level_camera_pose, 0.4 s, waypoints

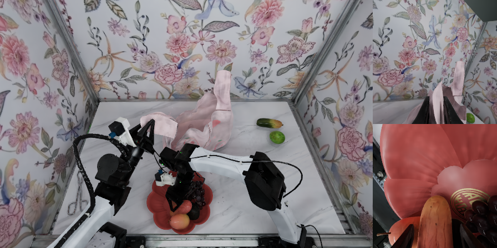R -32 804 272, -20 88 -42, 50 47 73, 59. L -118 517 431, 41 -31 85, 80 -32 -51, 17. Camera 868, 0 77 64, 100 0 0
R492701318480588458550547573059 L471629358541469585580468449017

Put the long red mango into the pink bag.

R492704315482588456549547573058 L471629358541469585580468449000
